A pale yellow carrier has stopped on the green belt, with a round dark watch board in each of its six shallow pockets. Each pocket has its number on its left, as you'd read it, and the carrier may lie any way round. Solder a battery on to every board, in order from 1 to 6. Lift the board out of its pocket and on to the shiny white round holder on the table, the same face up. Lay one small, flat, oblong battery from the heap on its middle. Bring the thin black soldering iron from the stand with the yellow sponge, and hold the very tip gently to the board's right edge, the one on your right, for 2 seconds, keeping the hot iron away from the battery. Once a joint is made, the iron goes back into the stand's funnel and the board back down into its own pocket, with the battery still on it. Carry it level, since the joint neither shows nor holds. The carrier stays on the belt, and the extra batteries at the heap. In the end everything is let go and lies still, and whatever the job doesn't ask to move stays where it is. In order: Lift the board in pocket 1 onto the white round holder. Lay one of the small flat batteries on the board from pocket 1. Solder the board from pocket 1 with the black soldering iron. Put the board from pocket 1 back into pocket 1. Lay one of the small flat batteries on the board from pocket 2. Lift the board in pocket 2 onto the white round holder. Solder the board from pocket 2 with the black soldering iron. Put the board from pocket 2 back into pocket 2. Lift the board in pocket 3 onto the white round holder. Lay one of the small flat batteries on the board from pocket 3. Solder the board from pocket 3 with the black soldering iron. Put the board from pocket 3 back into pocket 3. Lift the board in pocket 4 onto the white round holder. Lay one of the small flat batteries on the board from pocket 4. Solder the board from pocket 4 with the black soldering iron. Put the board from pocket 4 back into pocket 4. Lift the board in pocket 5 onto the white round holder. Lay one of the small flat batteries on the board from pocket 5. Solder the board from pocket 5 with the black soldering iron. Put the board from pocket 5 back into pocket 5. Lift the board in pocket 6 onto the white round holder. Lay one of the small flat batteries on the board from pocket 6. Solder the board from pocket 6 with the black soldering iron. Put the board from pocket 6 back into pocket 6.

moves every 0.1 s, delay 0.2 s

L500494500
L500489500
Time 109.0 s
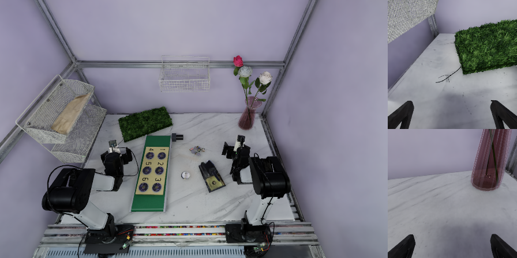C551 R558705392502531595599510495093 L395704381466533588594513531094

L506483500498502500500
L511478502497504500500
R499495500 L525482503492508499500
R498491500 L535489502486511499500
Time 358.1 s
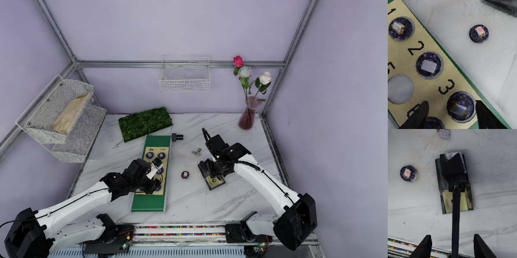C551 R527686340492597524596501527051 L455702337535583543577501436057

R504496504504503499500
R504496504504503499500
R503496503503502499500
R502496501
R501497500
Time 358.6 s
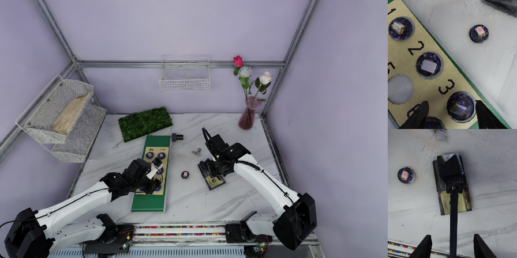C551 R528686341494596526597499525051 L455702337535583543577501436057

R500497500
R499499500
hold
hold
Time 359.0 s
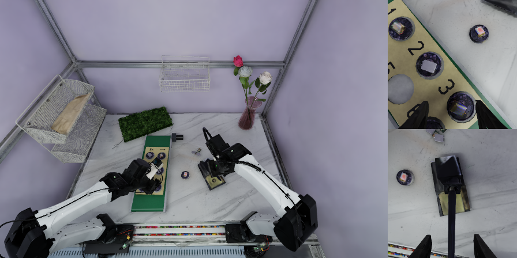C551 R528685341495596528597499524051 L455702337535583543577501436057

R498505501500500501500
R497510502501500502500
R495522504501500503500
R494529506502500504500
R492526507502500504500
R492521507502500505500
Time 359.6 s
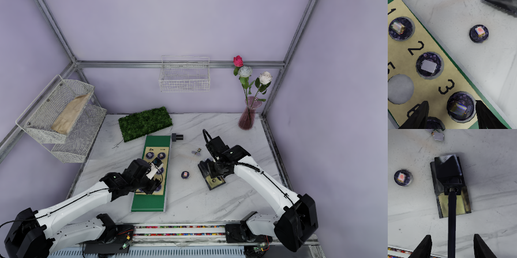C551 R528690341494596528597499523051 L455702337535583543577501436057

R492516507502500505500
R494517505501499504500
R495512503
R497506499500499501500
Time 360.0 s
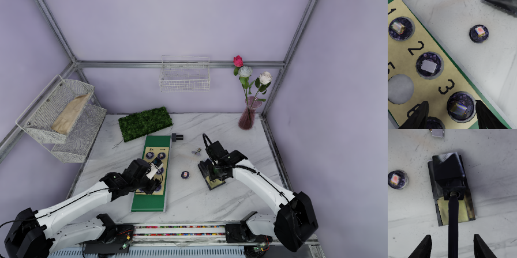C551 R528697342493595529597500523051 L455702337535583543577501436057

R498501496
R500500493498499499500
R501499491
R502499488497500498478
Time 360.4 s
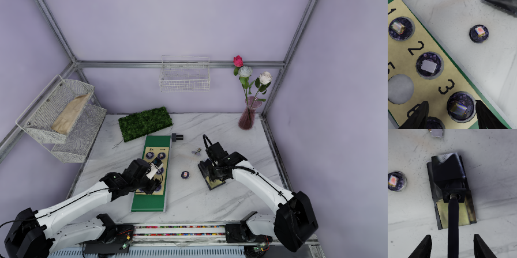C551 R528698343492595531597501523051 L455702337535583543577501436057

R503497487497500497478
R503497490497500498488
R503498493498500498500
R501498496
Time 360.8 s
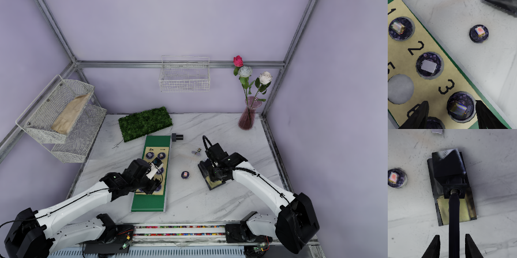C551 R528698341493595529597500523029 L455702337535583543577501436057

R501498497
R500497497
R500497497
R499498498
